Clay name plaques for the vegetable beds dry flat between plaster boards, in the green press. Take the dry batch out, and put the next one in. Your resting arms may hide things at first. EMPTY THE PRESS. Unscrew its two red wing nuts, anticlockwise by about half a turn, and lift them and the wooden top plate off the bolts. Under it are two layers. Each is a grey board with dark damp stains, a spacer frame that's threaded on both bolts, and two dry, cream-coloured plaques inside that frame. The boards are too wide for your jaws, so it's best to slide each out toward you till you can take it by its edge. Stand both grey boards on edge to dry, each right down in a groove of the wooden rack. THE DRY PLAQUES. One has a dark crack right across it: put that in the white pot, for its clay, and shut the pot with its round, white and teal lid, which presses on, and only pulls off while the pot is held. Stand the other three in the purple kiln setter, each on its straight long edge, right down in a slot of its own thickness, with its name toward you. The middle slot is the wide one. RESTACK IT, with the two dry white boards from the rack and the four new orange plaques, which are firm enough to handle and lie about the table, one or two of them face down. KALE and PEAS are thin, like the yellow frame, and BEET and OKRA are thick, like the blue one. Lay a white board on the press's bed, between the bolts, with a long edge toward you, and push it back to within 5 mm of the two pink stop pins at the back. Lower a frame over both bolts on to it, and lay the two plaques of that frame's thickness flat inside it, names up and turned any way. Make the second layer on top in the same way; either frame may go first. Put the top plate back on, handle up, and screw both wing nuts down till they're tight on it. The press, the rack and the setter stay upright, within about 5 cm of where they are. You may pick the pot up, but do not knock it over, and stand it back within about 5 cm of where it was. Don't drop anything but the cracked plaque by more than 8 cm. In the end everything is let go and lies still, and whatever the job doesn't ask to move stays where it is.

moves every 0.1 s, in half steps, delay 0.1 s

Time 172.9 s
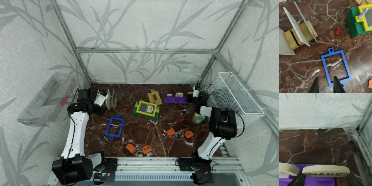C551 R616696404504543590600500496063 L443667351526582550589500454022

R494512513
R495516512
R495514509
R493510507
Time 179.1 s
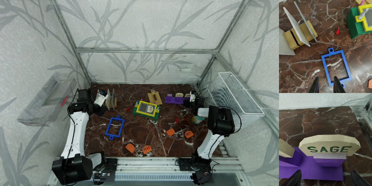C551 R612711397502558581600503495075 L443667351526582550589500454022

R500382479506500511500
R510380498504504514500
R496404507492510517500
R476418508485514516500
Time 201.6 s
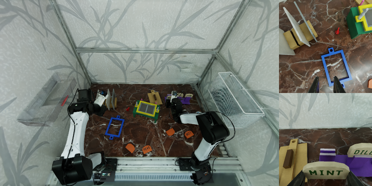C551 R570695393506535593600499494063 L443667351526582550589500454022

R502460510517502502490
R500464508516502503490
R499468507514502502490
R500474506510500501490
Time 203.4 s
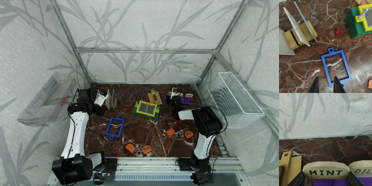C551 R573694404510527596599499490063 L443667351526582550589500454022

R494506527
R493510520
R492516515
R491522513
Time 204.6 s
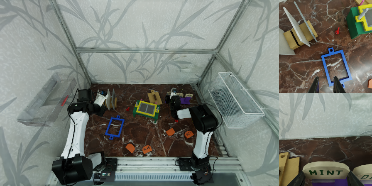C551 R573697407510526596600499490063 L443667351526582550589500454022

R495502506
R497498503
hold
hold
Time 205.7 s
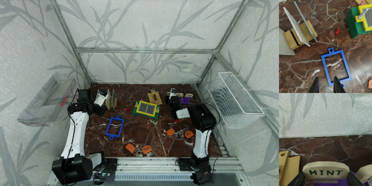C551 R572700408508526596600499492063 L443667351526582550589500454022

R499518499
R500514497
R500510497
R501508496
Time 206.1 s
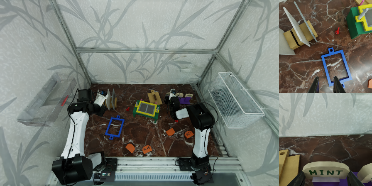C551 R572702408508525596600500492063 L443667351526582550589500454022

R501508496
R501508496
R501508496
R501508496
R501506496
R501506496
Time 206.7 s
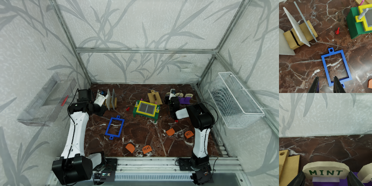C551 R572702408508525597600500492063 L443667351526582550589500454022

R501508496
R501506496
R500506497
R500504497
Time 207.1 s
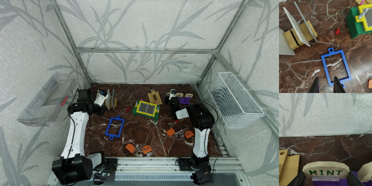C551 R572702408507525597600500493063 L443667351526582550589500454022

R500504497
R500504497
R500504497
R500504497
R500504497
R499504499
R499504499
R499504499
R499504499
R499504499
R499504499
R499504499
R500506497497500500514
R503508494497500500513
R503506479497502500512
R500494467
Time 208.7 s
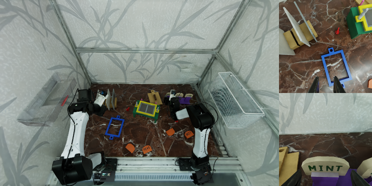C551 R572705407507528596600499493075 L443667351526582550589500454022

R493490448494498497500
R488480436491496495500
R481454437484490491500
R483444444477484487500
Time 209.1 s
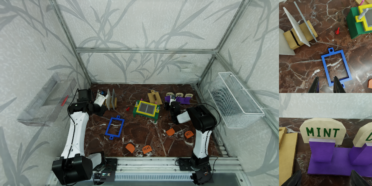C551 R572711396507539592600495495075 L443667351526582550589500454022

R490410464476478484500
R490388475476474484500
R478388480472466480500
R468390485469464478500
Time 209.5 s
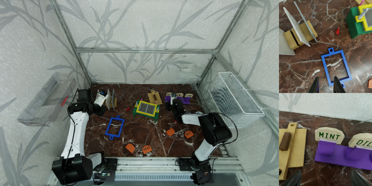C551 R570698389501548588599488506075 L443667351526582550589500454022

R442416472459456474500
R418440456452448470500
R385464437446438468500
R360478423442432466500
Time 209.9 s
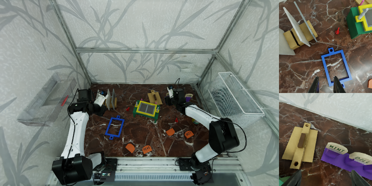C551 R562683388491563577594479528075 L443667351526582550589500454022

R355494407439428467500
R364506394434428465500
R380506379439430467500
R388494373443430471500
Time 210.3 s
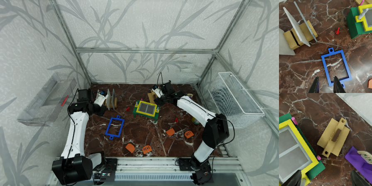C551 R538679378478583552573479565075 L443667351526582550589500454022

R400502384451434477500
R408512399455436481500
R434534427461448484500
R452546452467456486500
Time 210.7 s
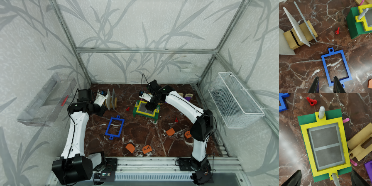C551 R520680364476594524546489588075 L443667351526582550589500454022

R474540469475470491500
R486528482483478498500
R489504488490486502500
R488490495496492504500
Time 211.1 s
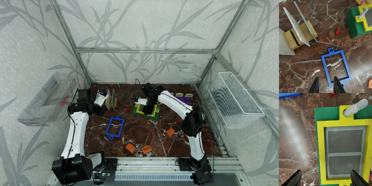C551 R516689360481598508532499595075 L443667351526582550589500454022

R489484498499494504500
R490486499500496506500
R490488499
R490488499
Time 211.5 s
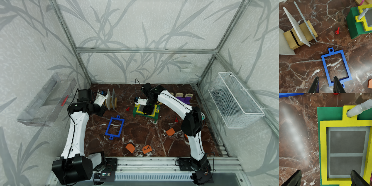C551 R516689360480598506530500595075 L443667351526582550589500454022

R492488500
R494490500
R497496500
hold
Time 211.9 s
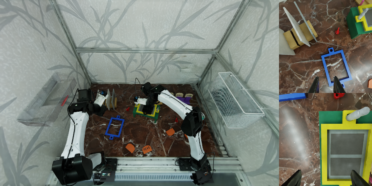C551 R515687360478597507529500596075 L443667351526582550589500454022

hold
hold
hold
R497512497500500500460
R494526495501498499460
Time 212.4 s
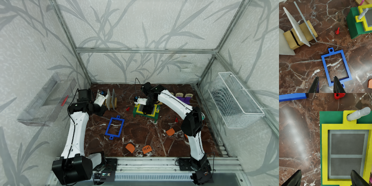C551 R515687360478597506529500596066 L443667351526582550589500454022

R495536493501500499469
R497542495500500500490
R497536497503500500494
R495528503
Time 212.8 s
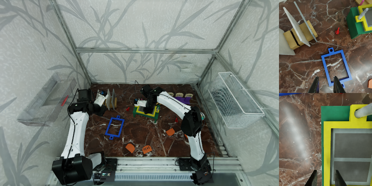C551 R515693359480598504529502596027 L443667351526582550589500454022

R495524503
R496520502
R497518500
R497516500
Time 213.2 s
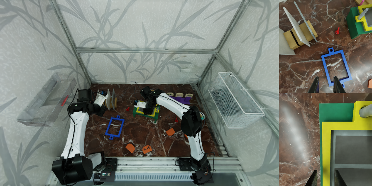C551 R515697359479598505529502596026 L443667351526582550589500454022

R497514500
R499514499
R500512497
R500506497
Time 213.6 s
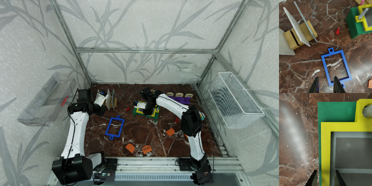C551 R515699359479598505529501596026 L443667351526582550589500454022

hold
hold
R501502496
R501502496
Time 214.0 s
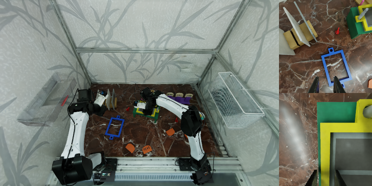C551 R514700359479598505529501596026 L443667351526582550589500454022

R501500496
R501500496
R501498496
R501498496
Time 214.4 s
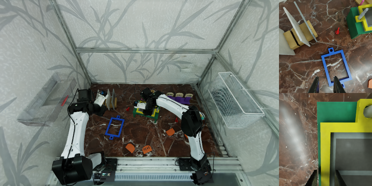C551 R514700359479597506528500596026 L443667351526582550589500454022

R501500496
hold
hold
R500498497499500501473
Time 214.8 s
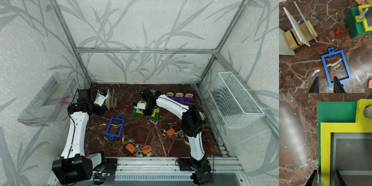C551 R514700359479597507529499596026 L443667351526582550589500454022

R500498497499500501473
R501498499497500500488
R501498499497500500488
R501498499497500500488
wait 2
R501490499
R500482500
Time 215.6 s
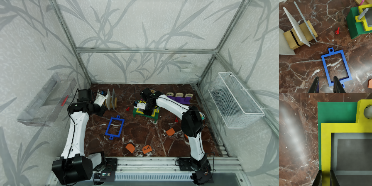C551 R514700359479597507529500596012 L443667351526582550589500454022

R500466500
R501452499
R501418499
R501388499
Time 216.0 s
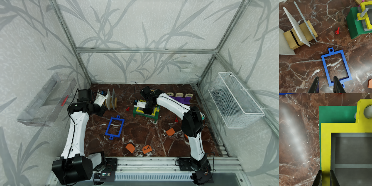C551 R514694359479597507529500596012 L443667351526582550589500454022

R501412499
R505464494
R511516491492500491490
R507526495494500492490
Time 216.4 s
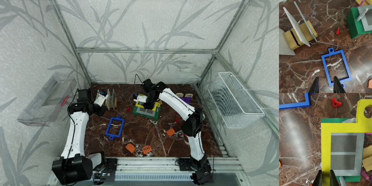C551 R514679359476597508529499596012 L443667351526582550589500454022

R499522504
R496520510
R496518510
R496512510
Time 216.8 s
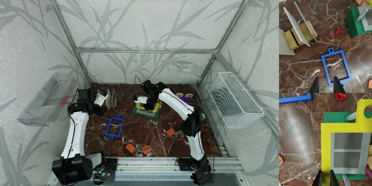C551 R515681358479598505529502596012 L443667351526582550589500454022

R496504510
R498496509
R497496506
R499496504
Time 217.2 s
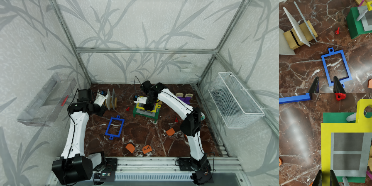C551 R515682358479598505529501596012 L443667351526582550589500454022

R500496503
hold
hold
hold
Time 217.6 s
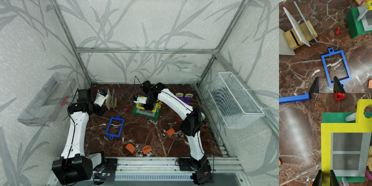C551 R515682359479598506529501596012 L443667351526582550589500454022

hold
hold
hold
hold
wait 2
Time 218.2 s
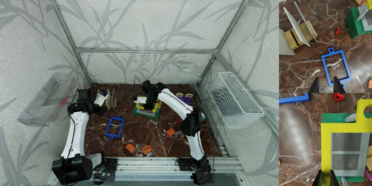C551 R515682359479598506529500596012 L443667351526582550589500454022

hold
R505488494497500497490 L503500505504476496530
R509476490496500496490 L505500512508454488530
R515470495499502499490 L536498502516438479516
R524474497499504499490 L559490491525428472500
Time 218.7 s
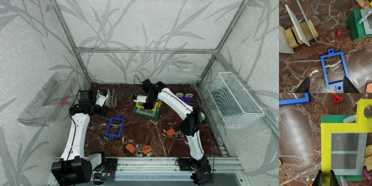C551 R514679359478597507529500596012 L445668351523581553593498463051

R563482489499510499490 L587484487534424456500
R595476483500514500490 L596478495539418441500
R640474475501520501490 L605480508541418418500
R660460477507522504490 L613480521541418403500
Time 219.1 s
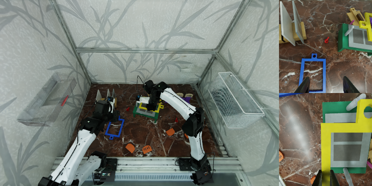C551 R523680356482598503533503594012 L464670345524570567597483483051

R662468476510520507490 L610494524538424392500
R657482474510518507490 L609500525536428385500
R651500472507516504490 L588504531532434386500
R649508472506514505490 L573502536529440389500
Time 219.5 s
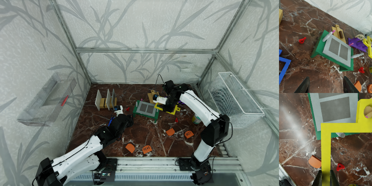C551 R550677352483598507546502589012 L486677342530551581584446503051

R647512471506514505490 L556492539530446392500
R646514469507514507490 L549484538530450395500
R636514469509514505490 L546486536528454399500
R626514470509514505490 L543490530527458404500
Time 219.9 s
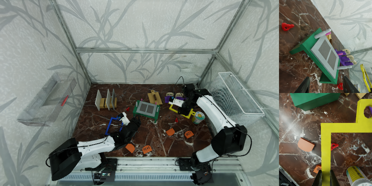C551 R576680348484598510558501581012 L497686346528533590554417513051

R602514473506512505490 L540510528525460412500
R585514477506510505490 L537526522521462420500
R556510480505506507490 L532542518516466434500
R537504482505504507490 L533542517515468444500
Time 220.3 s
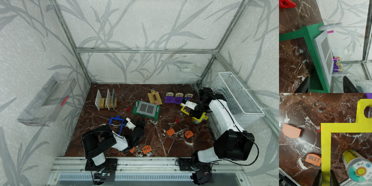C551 R595683345486598513567500574012 L506698349522520596526404514051

R514498488506500505490 L525526514514474454500
R499498489504498504490 L516518509511480467500
R494498489503498505490 L500500506507486477500
R492496488503498505490 L495492503506488484500
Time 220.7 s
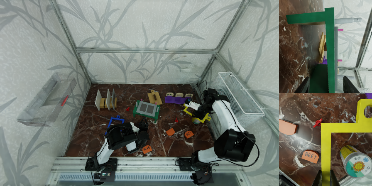C551 R599684345486598514568500573012 L511706350516513598509401512051

R492496488503498505490 L493492502505492491500
R492496488503500505490 L494498500503492494500
R495496490 L494502500501494499500
R498498493 L494504500
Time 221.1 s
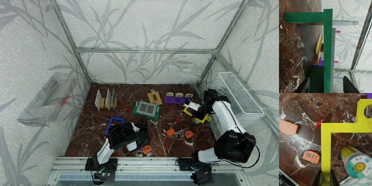C551 R598683344484598514567500574012 L511704351514510599503401510051

L496504499
L496504499
hold
hold
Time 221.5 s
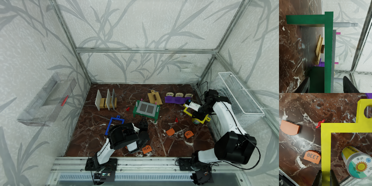C551 R598683343483597515567500574012 L510705351512510599503400510051

hold
hold
L509502529
L519502557
L520502553
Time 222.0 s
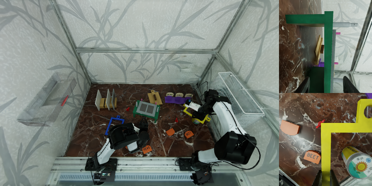C551 R598683343483597515567500574012 L511704352511509599502400509051

L517506556
L518510546498506509500
L520512547498506509500
L515510540498506509500
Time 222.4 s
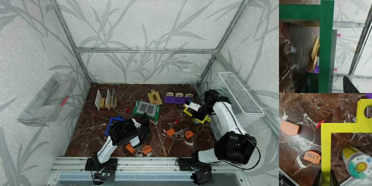C551 R598683343483597515567500574012 L514704361509508599498400508051

L513516530498506509500
L513520525496506510500
L511522523498506509500
L508516518498506509500
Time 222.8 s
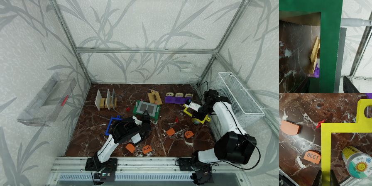C551 R598683343483597515568500574012 L515705366510508599499400508051

L505516512498506509500
L505516507499504507500
L503520505499504507500
L502522504500504506500
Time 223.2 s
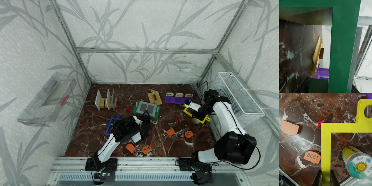C551 R598683343483597515568500574012 L516708367511509599500400509051

L500516503500504506500
L500516503498504509500
L500516503496504510500
L500518503496504510500
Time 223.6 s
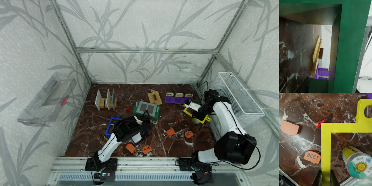C551 R598683343483597515568500574012 L516708367511507599498400507052

L500516503496504510500
L500516503496504510500
L500516503495504509500
L499516501495502509500
L499516501496502507500
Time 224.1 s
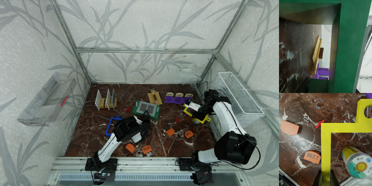C551 R598683343483597515568500574012 L516708368511507599499400507052

L497516492496502507500
L493516481495502506500
L488516465495502506500
L485516451495500506500
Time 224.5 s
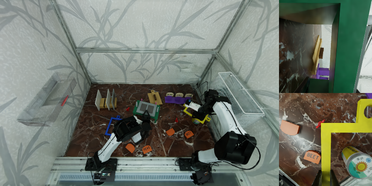C551 R598683343483597515568500574012 L516708367512507599499400507052

L479514446495498506500
L478514443495496506500
L479502457496496504500
L483488471496494504500
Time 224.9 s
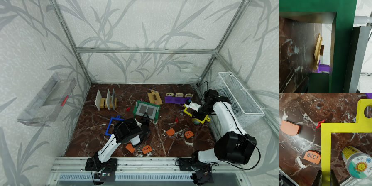C551 R598683343483597515568500574012 L515708362514507599500400507052

L485474481496494504500
L488464486497494503500
L486466477499494499500
L484468470501494493500
